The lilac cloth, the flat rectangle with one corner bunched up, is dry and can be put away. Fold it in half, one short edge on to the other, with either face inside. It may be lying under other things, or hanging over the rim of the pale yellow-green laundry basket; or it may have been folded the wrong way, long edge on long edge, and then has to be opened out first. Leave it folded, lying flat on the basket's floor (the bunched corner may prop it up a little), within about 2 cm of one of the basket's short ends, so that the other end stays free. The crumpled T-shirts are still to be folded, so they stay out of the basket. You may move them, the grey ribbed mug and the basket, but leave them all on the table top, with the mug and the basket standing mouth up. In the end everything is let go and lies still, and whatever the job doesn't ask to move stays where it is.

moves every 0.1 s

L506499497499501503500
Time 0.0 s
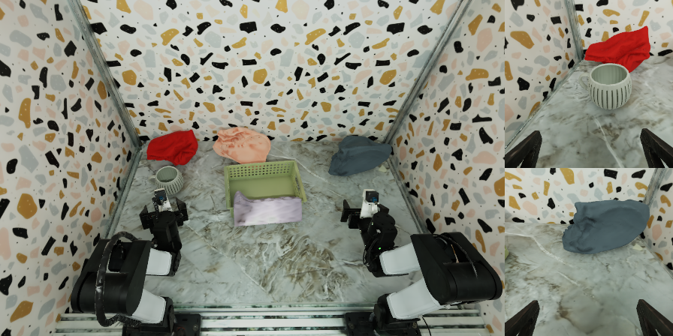C550 R596695377508524597600494493095 L427692373461523589592512537095

L512498495498503506500
L527496487494506515500
L539493481492509523500
L554493474489511532500
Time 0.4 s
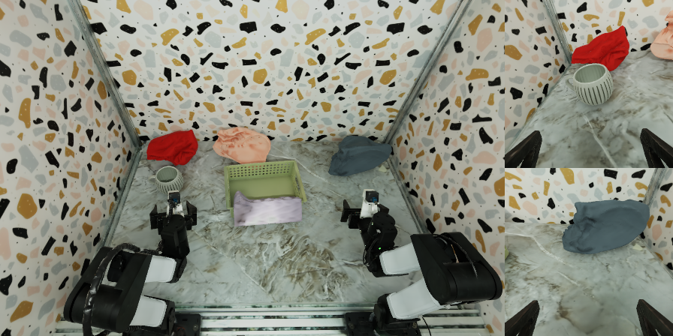C550 R596695377508524597600494493095 L440690370469521593594525525095

L559496470487511538500
L563504468485510542500
L560508469485507545500
L560509474487505546500
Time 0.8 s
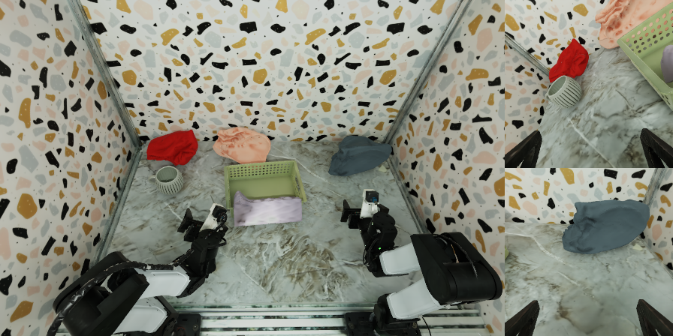C550 R596695377508524597600494493095 L467690361483523596580560499095

L561507480490505545500
L561510484491506545500
L561513487492507545500
L563516493493508545500
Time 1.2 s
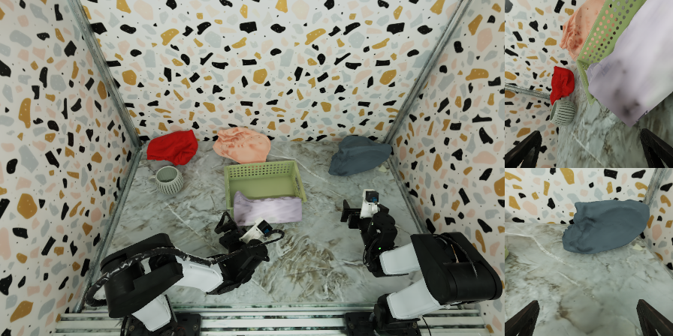C550 R596695377508524597600494493095 L493694356488526596548586483095

L564519497493509545500
L557519502494508540500
L551518505495507535500
L533514506497504526500
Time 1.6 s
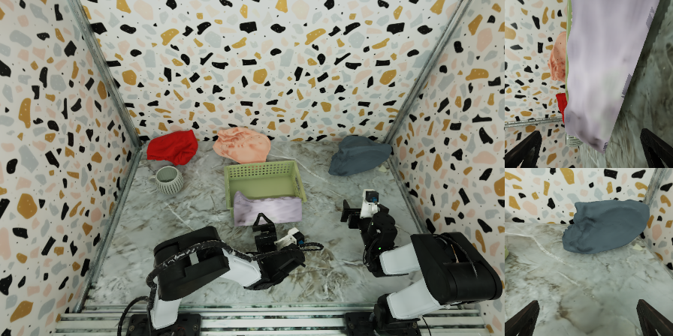C550 R596695377508524597600494493095 L513700357491529595517595473095

L521511505499502519500
L507506502500500513500
L501502500501499509500
L498500499501499506500
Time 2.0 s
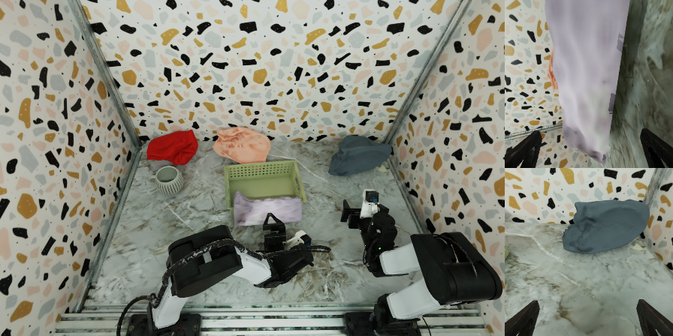C550 R596695377508524597600494493095 L519703358491530595504595471095

L498499499502498505500
L497499500502498504500
L497499500502498504500
L498499500501498503500
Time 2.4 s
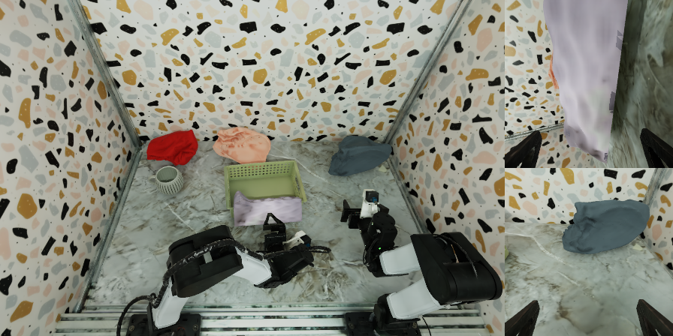C550 R596695377508524597600494493095 L519702358490529595502596471095

hold
hold
hold
hold
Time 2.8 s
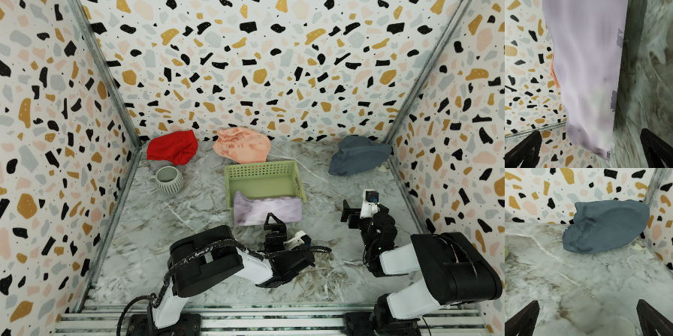C550 R596695377508524597600494493095 L519702358488528595500596472095

hold
hold
hold
L500504505
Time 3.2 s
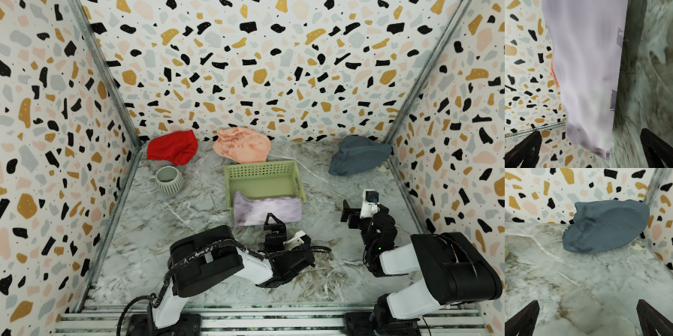C550 R596695377508524597600494493095 L519702358488528595500596472095

L501507510
L501509521
L501508530
L501503538
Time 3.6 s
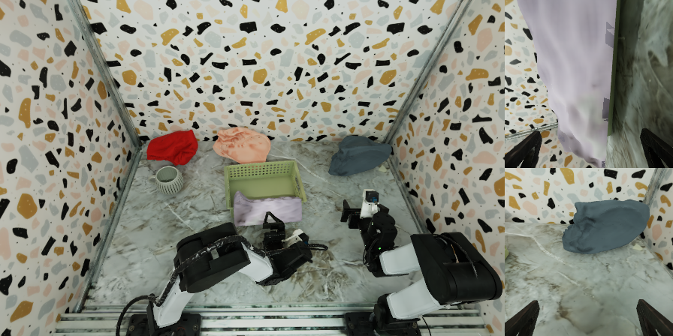C550 R596695377508524597600494493095 L518706362486528595499596472095

L503499539500503497500
L507496533501504497500
L508495526501505497500
L509490516500505497490
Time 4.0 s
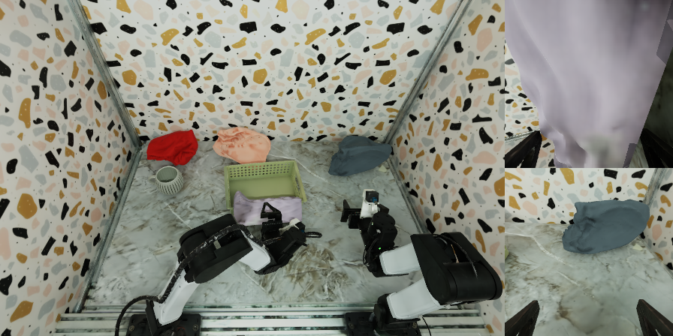C550 R596695377508524597600494493095 L516707372485528595500596472092

L508484509500505498490
L508478503500504497476
L507472500500503497481
L507468498500503497472
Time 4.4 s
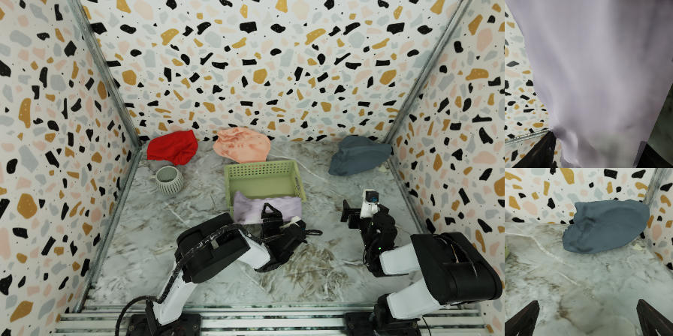C550 R596695377508524597600494493095 L517704372485528595498596471063

L506467496500503497482
L506468496501503496473
L507470495501502495481
L506476496501502495474
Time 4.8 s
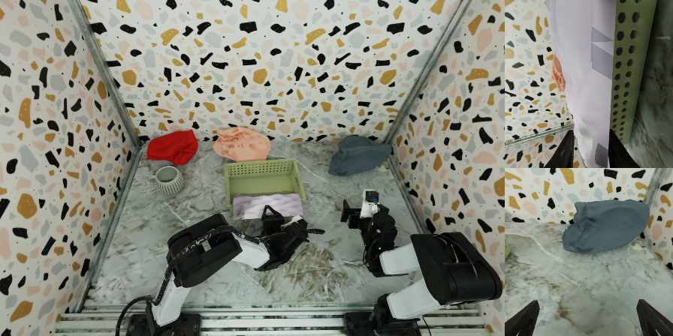C550 R596695377508524597600494493095 L517700371486529595497595470031

L505481496501501495483
L503483497502501495478
L503485498502501496485
L503493497499503498491
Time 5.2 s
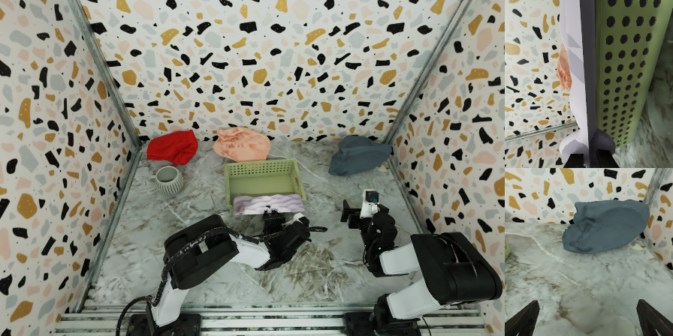C550 R596695377508524597600494493095 L518696371486527595500596473009

L502495498499503499492
L502495499499503499492
L502495499499503499492
L502495499499503499492
L502495499
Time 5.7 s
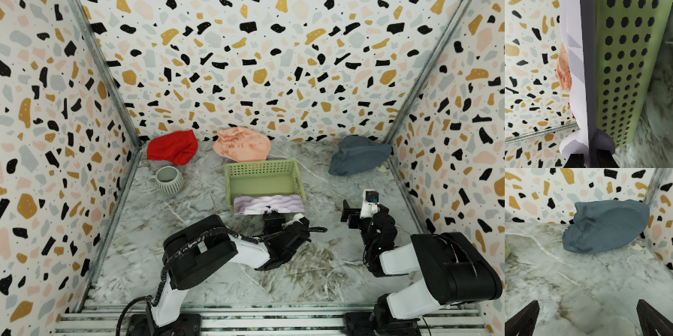C550 R596695377508524597600494493095 L518696370487528595500596472009

L502495499
L501496500
L500497500
L500497500
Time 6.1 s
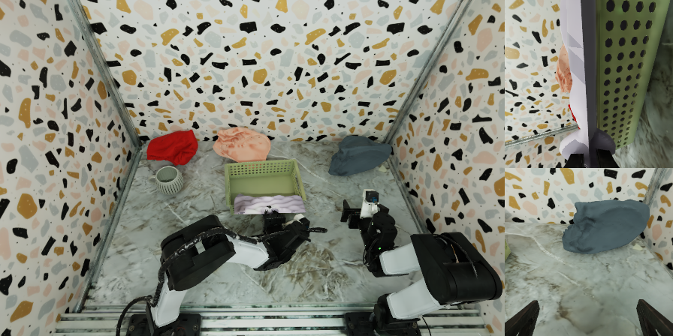C550 R596695377508524597600494493095 L518695370489529595500596471009

L500498500
L500498501
L500498501
L500498500
L500498500
L500498500
L500498501
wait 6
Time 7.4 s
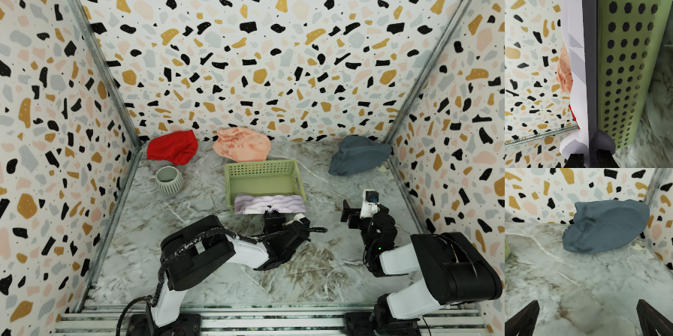C550 R596695377508524597600494493095 L518695370489529595500596471009

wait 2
L499492500
L499484500
L499464500
L500448500
L496440494499499501492
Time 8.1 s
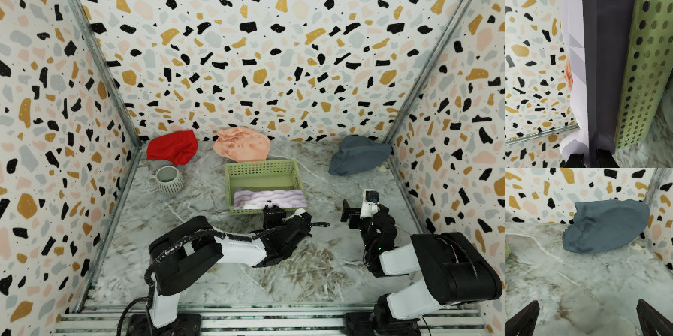C550 R596695377508524597600494493095 L518684370489527596503596473009

L491442487498499503492
L472465472495497505492
L456486461493496507492
L445513460491495507492
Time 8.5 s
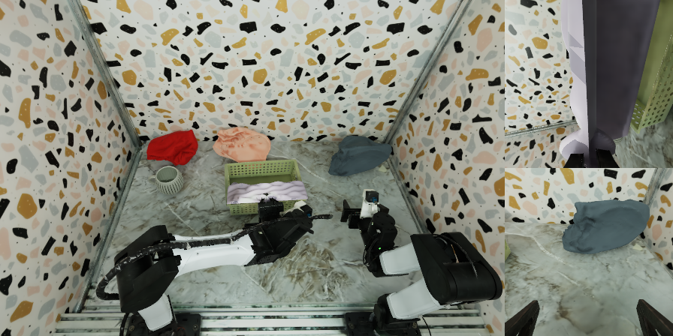C550 R596695377508524597600494493095 L514668364490527596506596473009

L438533461491494508492
L449552473491494507492
L462561482492495506492
L479552491495496504492
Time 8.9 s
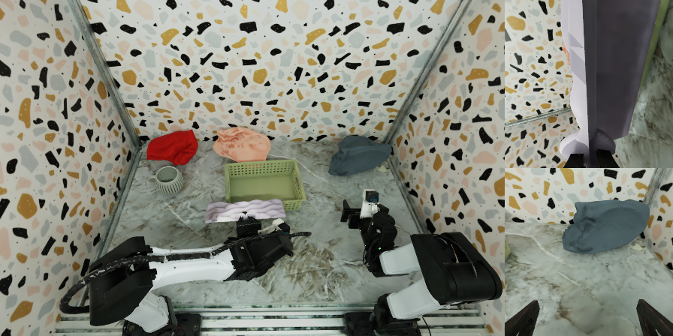C550 R596695377508524597600494493095 L498677354484534593502594466009

L489541496496498502492
L498525500
L500517501
L500513501
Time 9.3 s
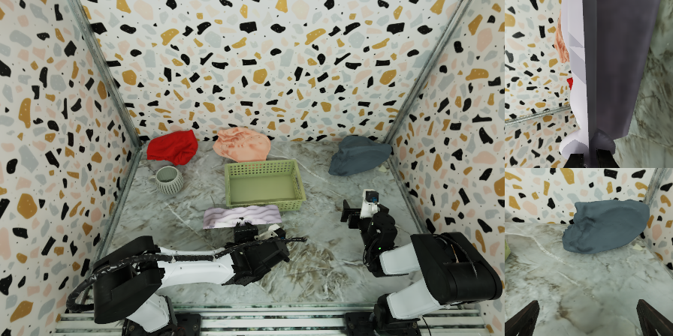C550 R596695377508524597600494493095 L496684353483534592502594465009

L499513500
L498514500497499502492
L498515500497499503492
L498513499497500503492
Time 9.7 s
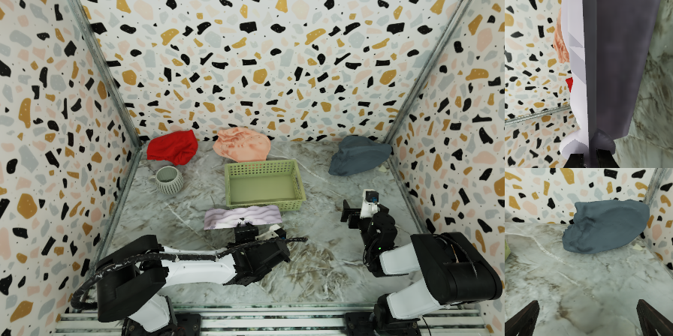C550 R596695377508524597600494493095 L496686353483535592503594465009

L498509499
L498504499
hold
hold
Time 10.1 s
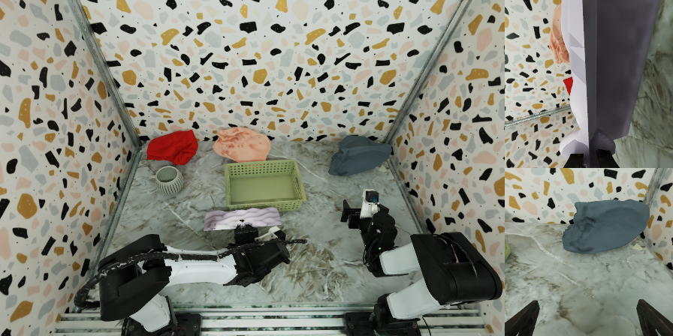C550 R596695377508524597600494493095 L496688352483536592502593464009

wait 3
L499506500
L499513501
L500523496
L502529492
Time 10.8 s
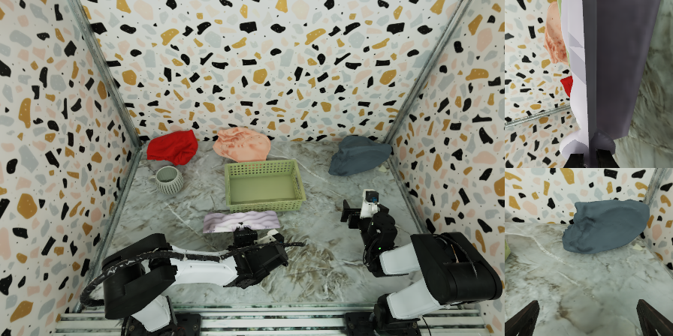C550 R596695377508524597600494493095 L495693352482537591499593462009

L504522482500500498492
L506513473499500496492
L506507466498499495492
L504507464495498498492
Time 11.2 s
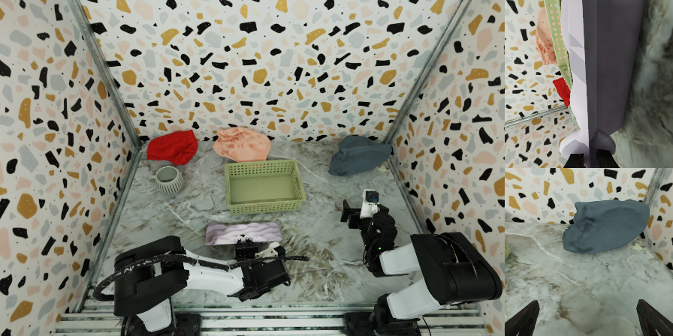C550 R596695377508524597600494493095 L497698343485540590501592460009

L501514463490497499492
L499521462485497499492
L496530466480497499492
L495537470477497499492
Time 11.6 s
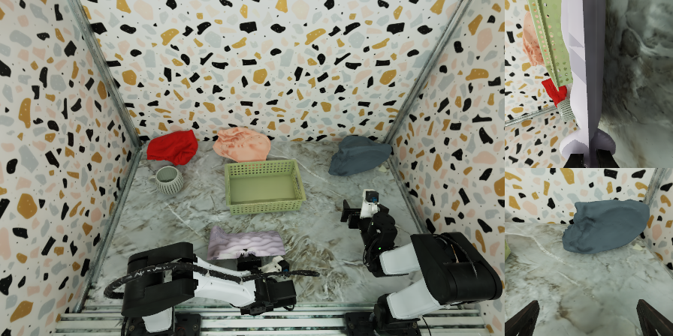C550 R596695377508524597600494493095 L499702333486550586503587450009

L495536479479497499492
L496530486483498500492
L496519491489499501516
L496512495493499502516
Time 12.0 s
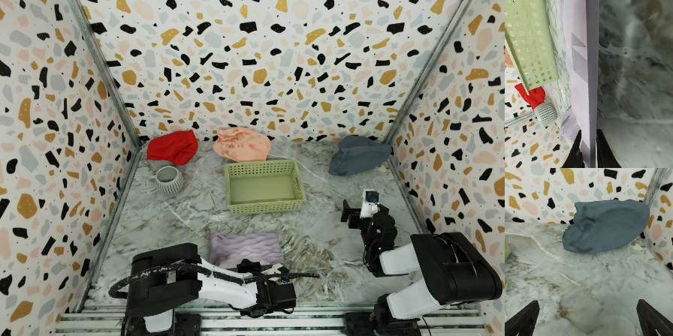C550 R596695377508524597600494493095 L499709329486562577506578438011

L495508497496499503513
L495507499497499503500
L495506499498499503500
L495505499498499503500
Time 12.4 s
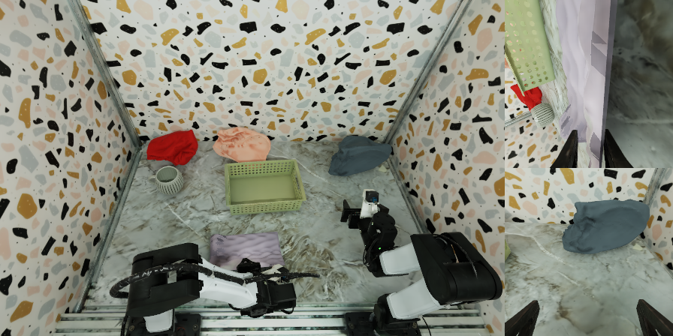C550 R596695377508525597600494493095 L499710328486564576506577436024

L496499492499499503500
L498492485
L502480476498498500517
L506471469497496497517
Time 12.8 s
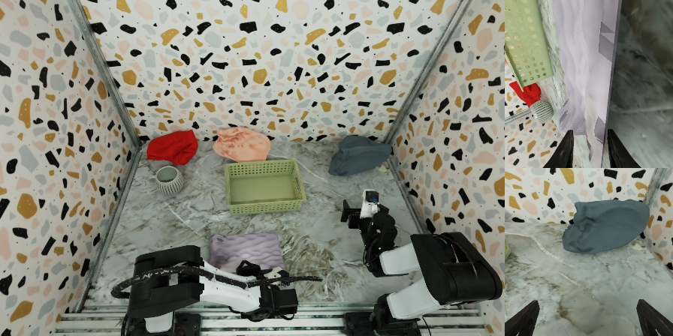C550 R596695377508525597600494493095 L499709326484564575507576436032

L510470482493486489509
L510472497489477483500
L511479511485468478500
L512486515482465476500
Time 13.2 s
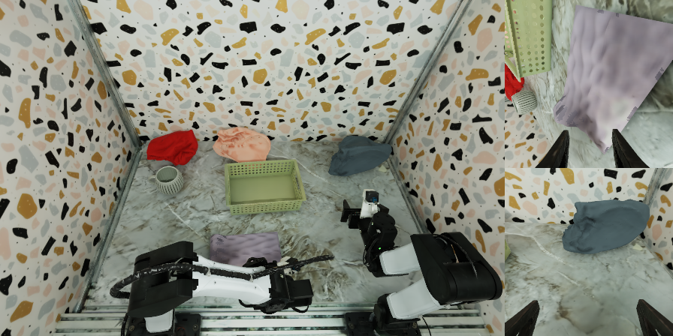C550 R596695377508525597600494493095 L506701325483575564537565434041

L515494514481464475500
L518502511479464477500
L520508510478463478500
L521508509478462478500
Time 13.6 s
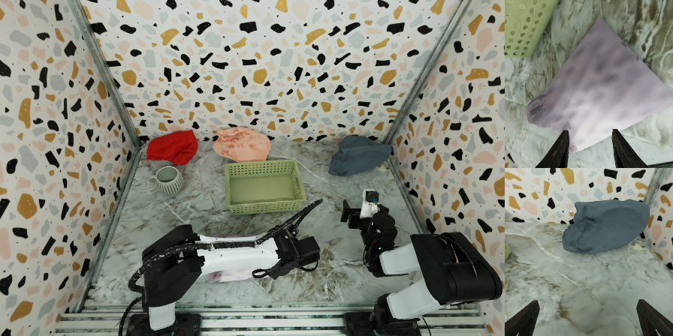C550 R596695377508525597600494493095 L512700333483589543575540447041

L522508509478461478500
L523508508478460479500
L525512508477459481500
L525515508477459482500
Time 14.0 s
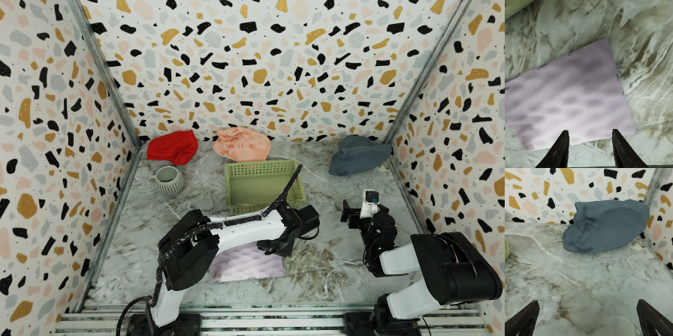C550 R596695377508525597600494493095 L518703339489597522595516475041

L522517504479465485500
L518517500481471488500
L513510495487482492500
L511503493492491494500
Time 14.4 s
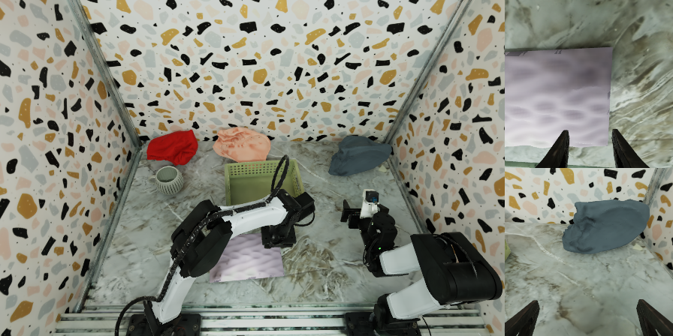C550 R596695377508525597600494493095 L522710342497600502600503507041

L508498493496496496500
L507496496498499497500
L506496497
L505496497
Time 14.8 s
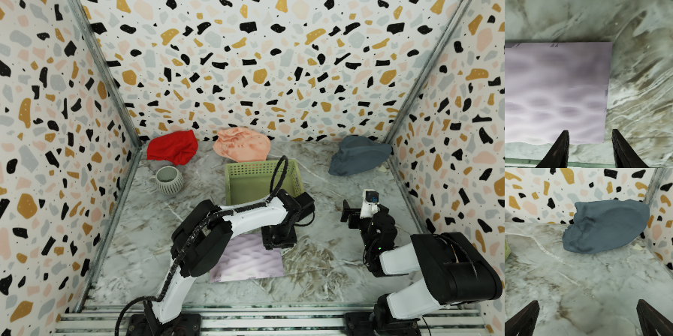C550 R596695377508525597600494493095 L523710341499600500599501510041

L504496498
L503497498
L502498499
hold
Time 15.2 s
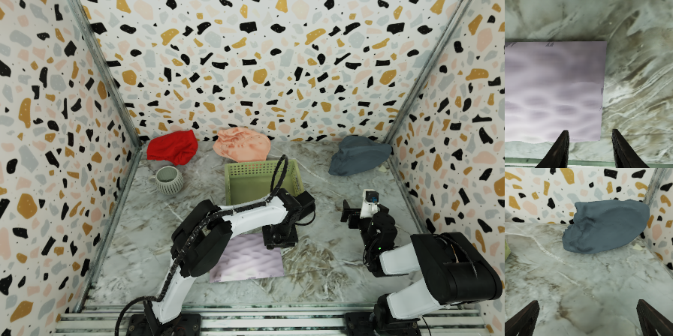C550 R596695377508525597600494493095 L524709341501600499599500510041

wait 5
L501508498
L504516497500502500500
L505523497
L505528496
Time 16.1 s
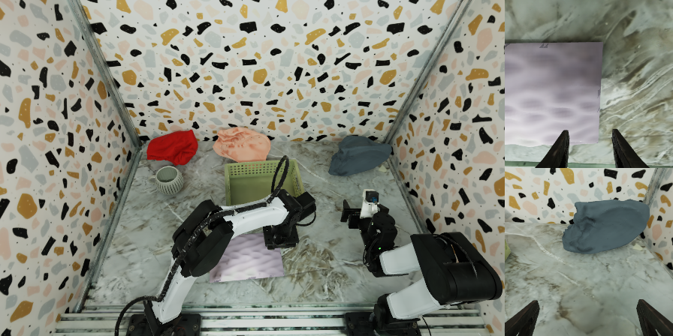C550 R596695377508525597600494493095 L525711341501600500600499510041

L502529495
L502526497
L501523498
L501521498
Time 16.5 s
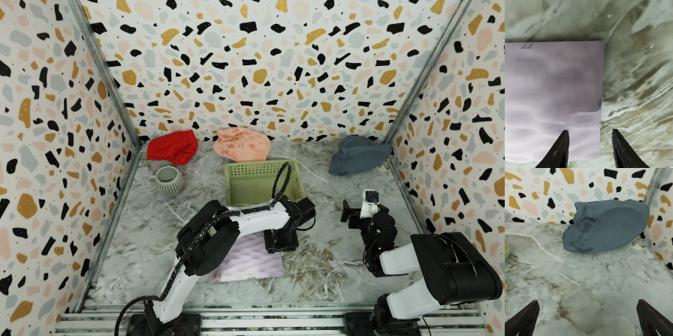C550 R596695377508525597600494493095 L526716341500600499600500509041

L500522498
L500523497
L500522497
L499519497499501501460
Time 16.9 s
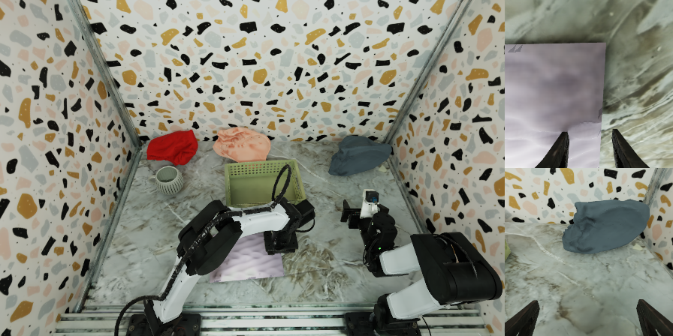C550 R596695377508525597600494493095 L525719341500600500600500509030

L498519497499501501460
L502520497499501499481
L497520495498501502492
L496519495498501502492
L496519495498501502492
L496519495
L496519495
L496518495
L496517495
L500500500500500500492
hold
L500500500
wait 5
L499488499500500496492
L498477498500501492492
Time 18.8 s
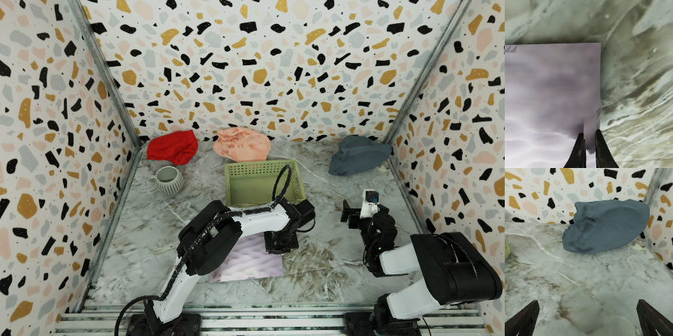C550 R596695377508525597600494493095 L526719341502600500600498509009

L491454497500501485492
L485433496501501480492
L474421498502500477492
L466421499503500477492
